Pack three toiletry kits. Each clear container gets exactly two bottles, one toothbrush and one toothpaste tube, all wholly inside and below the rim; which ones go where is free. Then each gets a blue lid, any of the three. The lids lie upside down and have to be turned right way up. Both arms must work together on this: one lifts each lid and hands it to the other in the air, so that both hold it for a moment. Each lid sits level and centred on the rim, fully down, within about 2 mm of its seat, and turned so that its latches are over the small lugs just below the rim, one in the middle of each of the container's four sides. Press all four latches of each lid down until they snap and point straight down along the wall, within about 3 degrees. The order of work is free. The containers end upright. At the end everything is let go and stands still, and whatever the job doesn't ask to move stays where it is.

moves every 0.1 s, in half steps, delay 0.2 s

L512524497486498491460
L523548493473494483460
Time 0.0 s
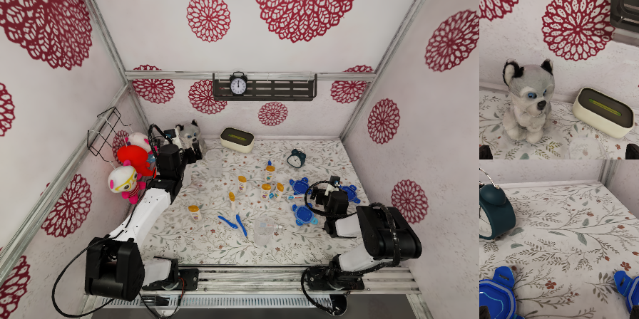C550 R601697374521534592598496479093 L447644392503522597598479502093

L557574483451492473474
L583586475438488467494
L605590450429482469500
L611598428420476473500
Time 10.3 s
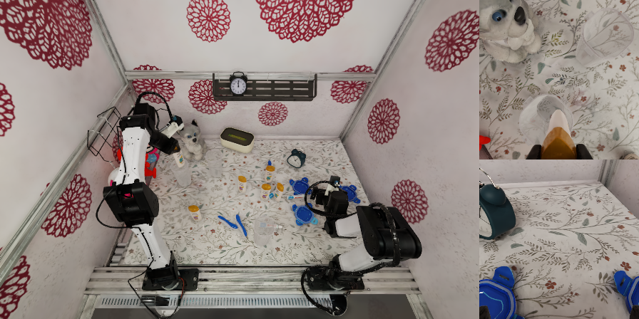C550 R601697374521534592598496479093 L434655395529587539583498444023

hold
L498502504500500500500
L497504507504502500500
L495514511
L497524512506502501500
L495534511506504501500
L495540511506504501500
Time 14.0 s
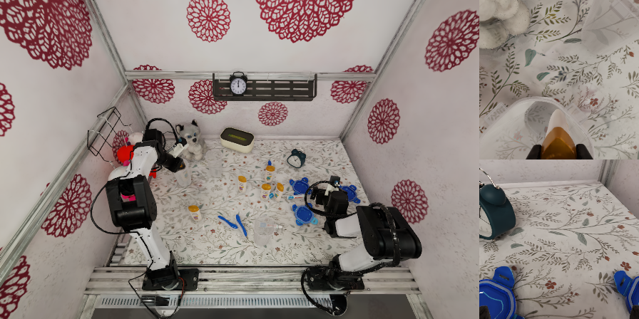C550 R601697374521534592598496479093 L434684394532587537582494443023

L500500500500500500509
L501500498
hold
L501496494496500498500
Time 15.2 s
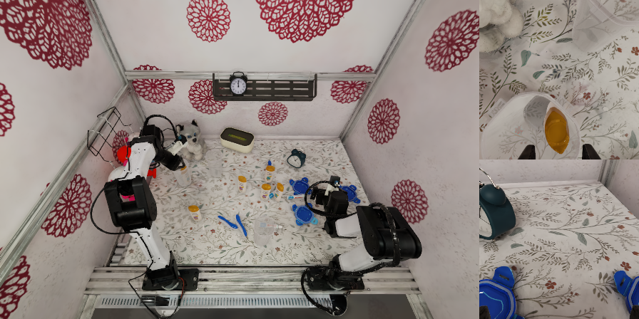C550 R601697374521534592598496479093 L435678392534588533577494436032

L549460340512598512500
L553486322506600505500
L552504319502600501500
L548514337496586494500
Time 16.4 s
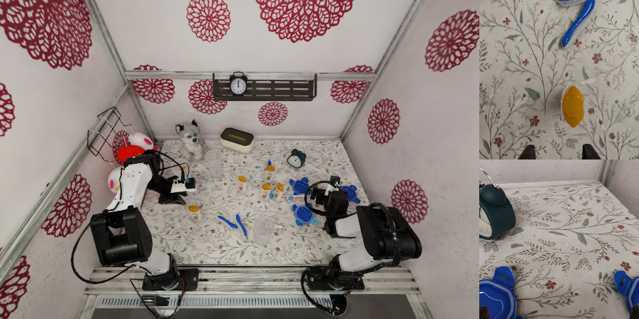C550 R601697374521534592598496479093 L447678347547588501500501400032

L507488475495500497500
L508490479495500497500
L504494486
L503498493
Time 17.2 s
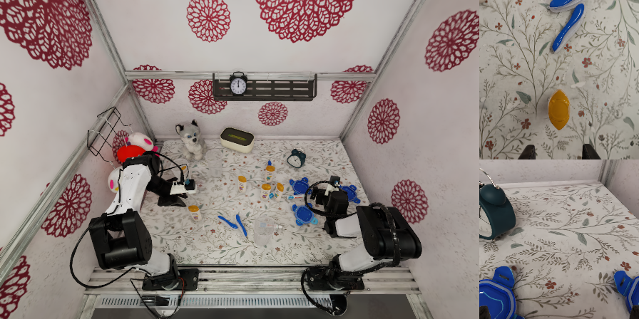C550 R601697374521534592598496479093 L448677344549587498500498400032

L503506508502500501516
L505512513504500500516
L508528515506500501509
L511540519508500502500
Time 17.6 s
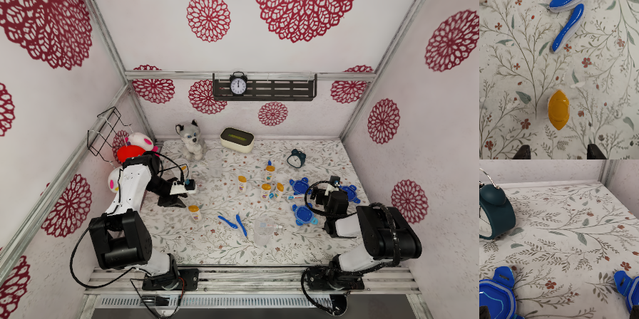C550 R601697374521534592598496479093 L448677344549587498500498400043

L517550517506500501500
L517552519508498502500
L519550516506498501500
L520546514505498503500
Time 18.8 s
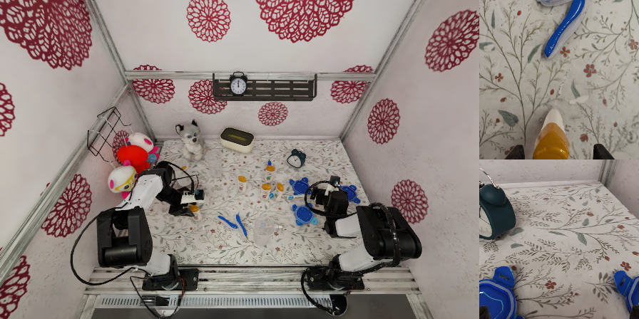C550 R601697374521534592598496479093 L454692342549587496498497400048

L500502509
L500502509
L501502507
L500502504
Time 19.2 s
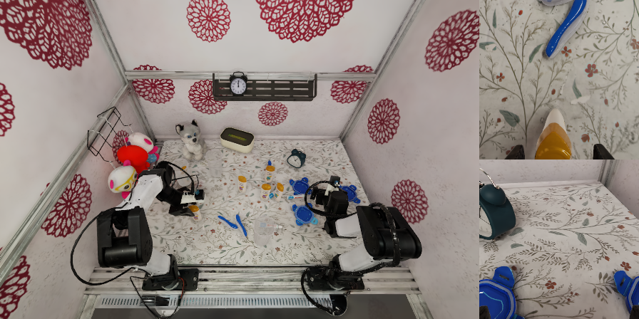C550 R601697374521534592598496479093 L454692343549587497498498400048

hold
hold
L500500500498500499495
L500500500498502499495
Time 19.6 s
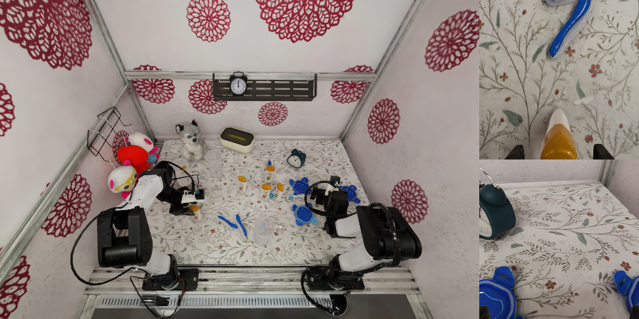C550 R601697374521534592598496479093 L454692344549587498499499400048

L500500500498502499492
L501500498498502499492
L500498500498500499492
L500498500498500499492
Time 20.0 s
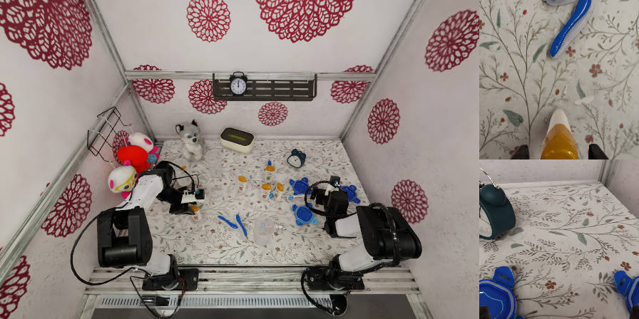C550 R601697374521534592598496479093 L454692344549587498499499400039

L500500500498500499492
L500500500498500499492
L500498500500500500492
L499498502500500500492
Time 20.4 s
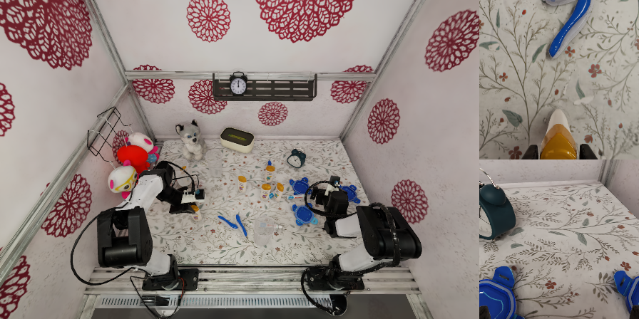C550 R601697374521534592598496479093 L454692344549587498499498400027

L499498502500500500492
L499498502500500500495
L502498501500500500495
L500500500500500500506
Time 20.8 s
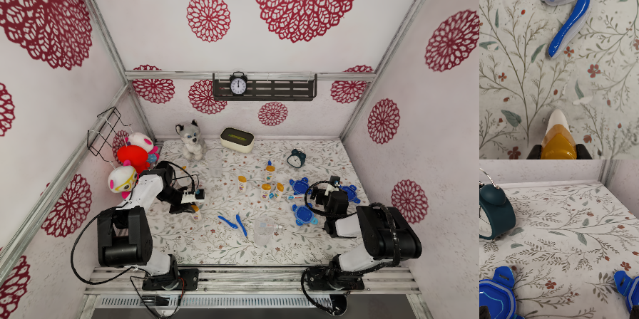C550 R601697374521534592598496479093 L454692343549587498499498400023

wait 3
L502492496497500501500
L502484492496500500500
L500468496496498500500
L496456498497494501500
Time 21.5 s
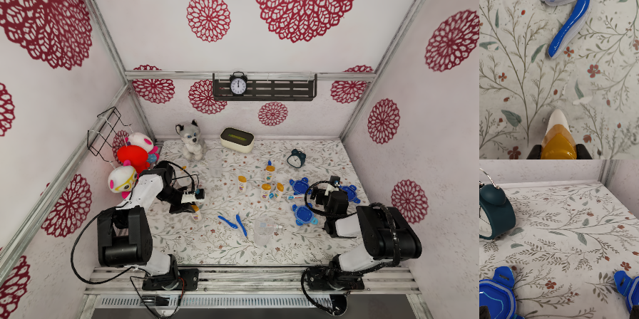C550 R601697374521534592598496479093 L454692344549587497499498400023

L492438516501488503500
L488428530505482504500
L482412553511472505500
L474404570513464506500
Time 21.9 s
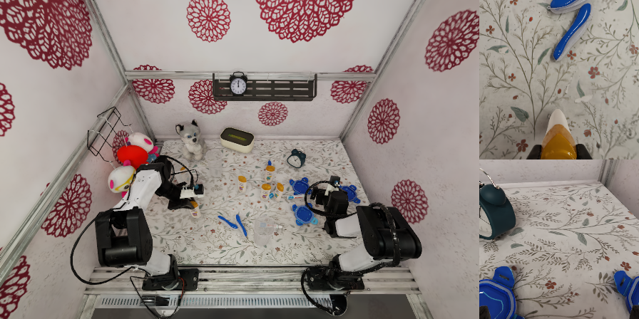C550 R601697374521534592598496479093 L454685346549587499500499400023

L464392582513454506500
L456386594513448506500
L449390600507440503500
L443394603504434502500
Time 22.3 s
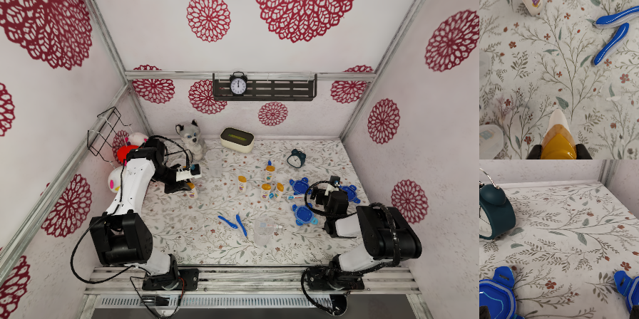C550 R601697374521534592598496479093 L451666359547587516516510402023

L434416608495426496500
L427432609491420491500
L420470608482418487500
L419498608478418485500
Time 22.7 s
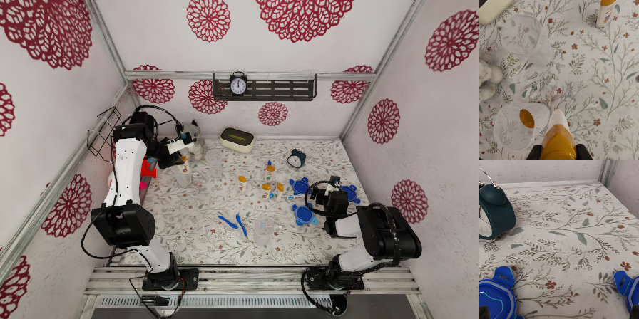C550 R601697374521534592598496479093 L445649374541585532539516409023

L425528593477428487500
L431546580479438488500
L449546553487456494500
L460536539494470499500
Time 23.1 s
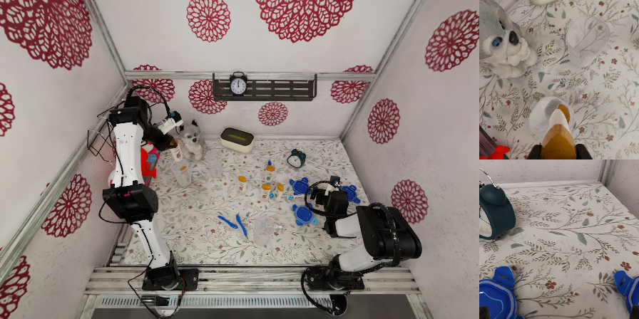C550 R601697374521534592598496479093 L434645393535585540570505429023

L473524520500482504500
L479520517502490505500
L482516514502492505500
L482500516508494506500
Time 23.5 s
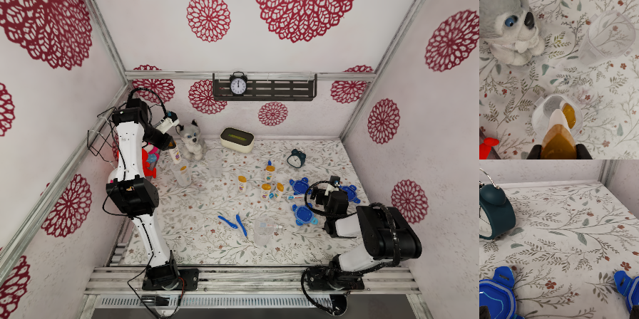C550 R601697374521534592598496479093 L430653397533587536580495441023

L482494516510494507500
L482494516510494507500
L482492514510494507500
L482490514510494507500
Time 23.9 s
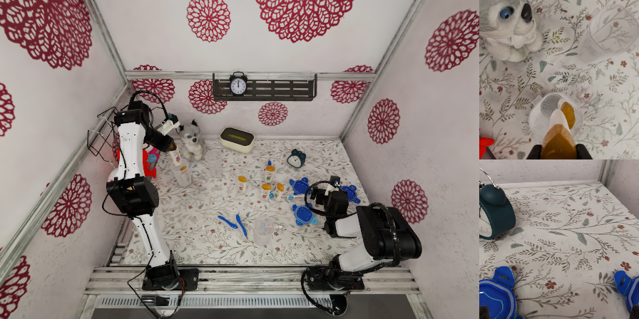C550 R601697374521534592598496479093 L430655397533588535581493441023

L484488510508494506500
L489484506508496506500
L495484502505498503500
L498488499
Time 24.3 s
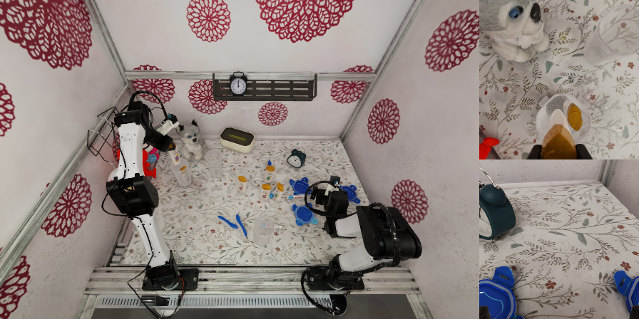C550 R601697374521534592598496479093 L428656399531588536582495442023

L500496500
hold
hold
hold
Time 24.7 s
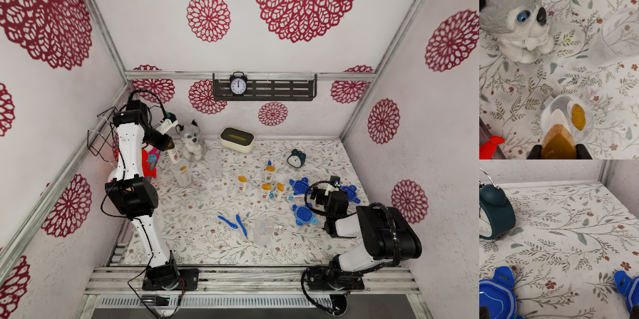C550 R601697374521534592598496479093 L428654399529587539582498443023

L500500504502500501500
L498504508504500502500
L498512510
L496522509504498502500
L497530507
L495534506505498503500
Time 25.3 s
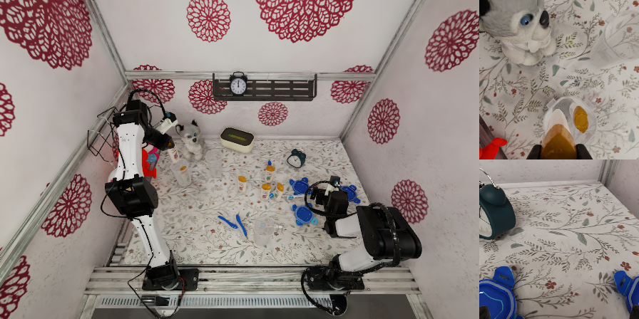C550 R601697374521534592598496479093 L427655400529587540582499443023

L493536510507498503500
L493540510507498503500
L494544513509498504500
L496548514509500504500
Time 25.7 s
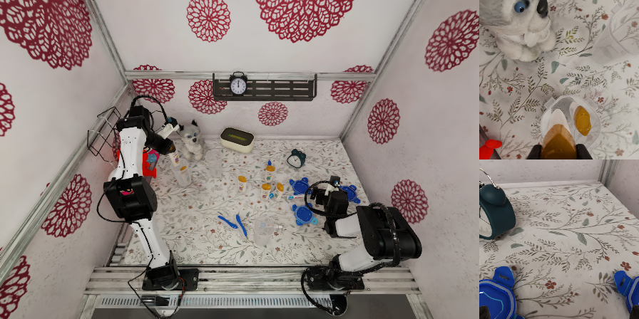C550 R601697374521534592598496479093 L427661399528587540583499444023

L499552513509500504500
L499554515511500505500
L500556513508500506500
L502556510508500506500
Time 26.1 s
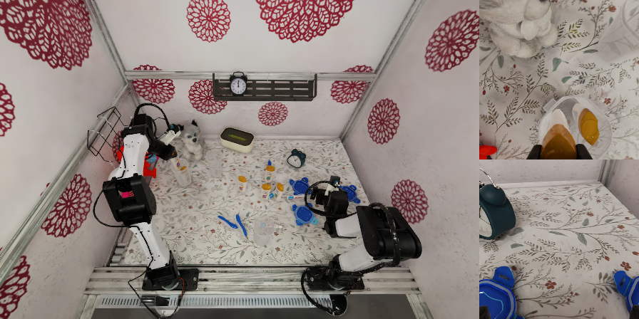C550 R601697374521534592598496479093 L427670399527587541583500444023

L501550507506500505500
L502548501504502502500
L504534500502502501500
L506526496
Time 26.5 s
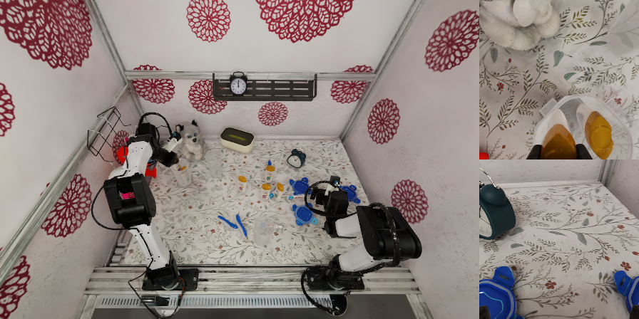C550 R601697374521534592598496479093 L426680399526588541584501445023

L508516497
L506510496
L505502498
L505502498
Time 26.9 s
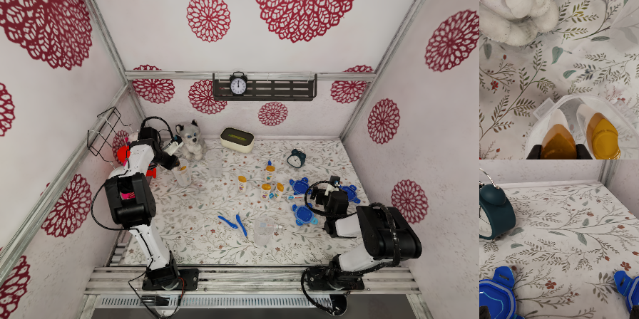C550 R601697374521534592598496479093 L426684398526588541584501445023

L506504496
L506506496
L506504496
L504502500
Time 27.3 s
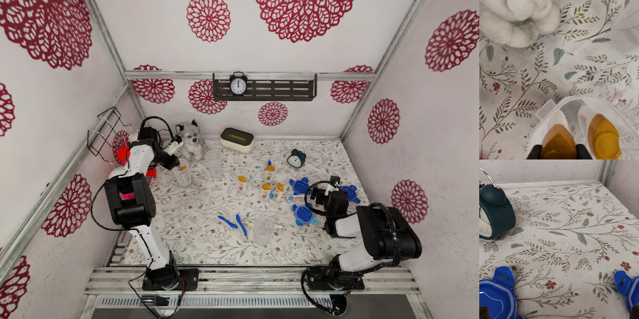C550 R601697374521534592598496479093 L426684399526587542584502445023

hold
hold
hold
hold
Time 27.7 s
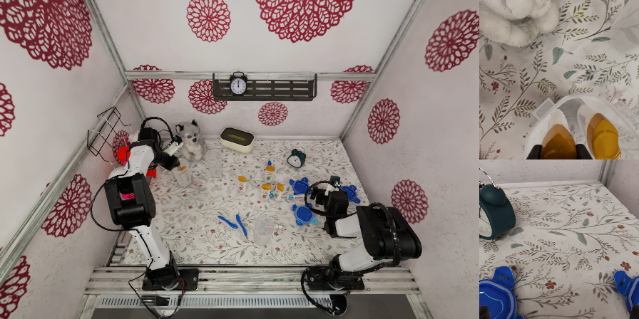C550 R601697374521534592598496479093 L427684398526587542584502445023

hold
hold
hold
L500500500497500501514
L500500500497500501509
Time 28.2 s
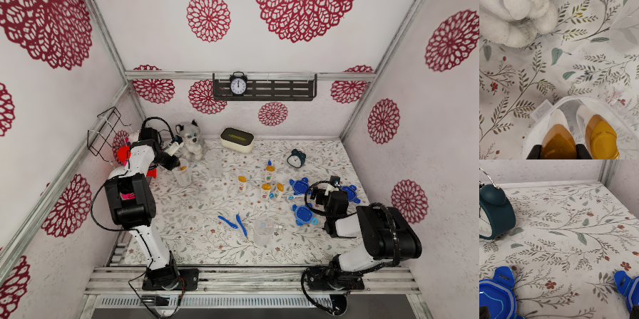C550 R601697374521534592598496479093 L427684398526587541583502445023

L499500497
L497502496
L499496493496500500500
L499492488494500499500
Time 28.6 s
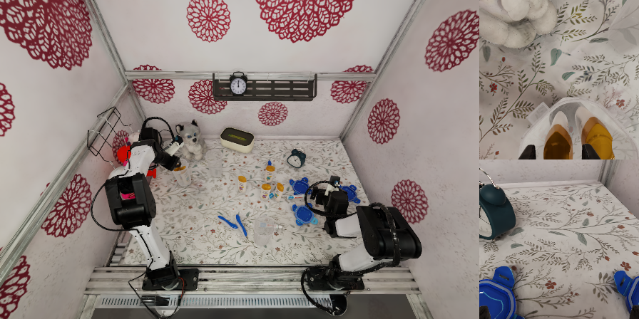C550 R601697374521534592598496479093 L427684398526587541583502444032

L500474487492500498500
L501458489494500499500
L507446494496502498500
L513448495496504498500
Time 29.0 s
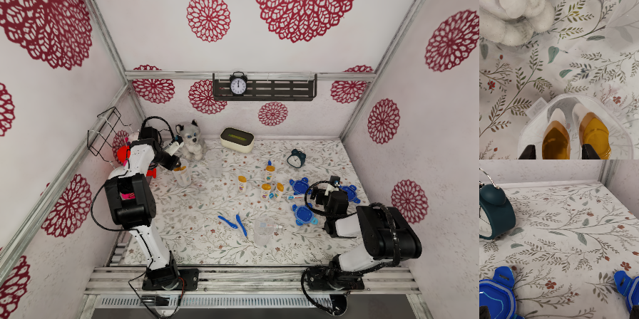C550 R601697374521534592598496479093 L427682398526588540583501444032

L531460499498512499500
L547472502498518499500
L578486503499528497500
L599494505500536496500
